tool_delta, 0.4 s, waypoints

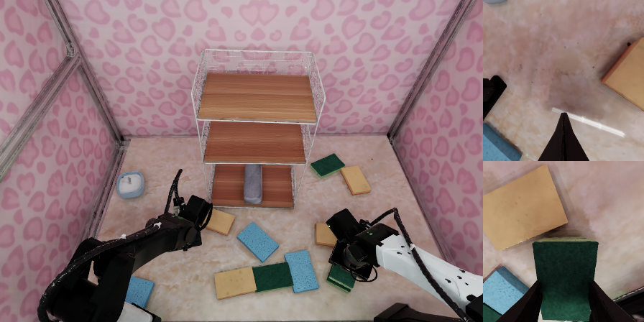R 301 836 297, 12 98 17, 87 -2 -50, 54. L -197 846 383, -26 90 35, 95 17 27, 0. Camera 885, -1 77 64, 100 1 0

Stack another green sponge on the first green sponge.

R496496507503500500459 L499499509498503499500
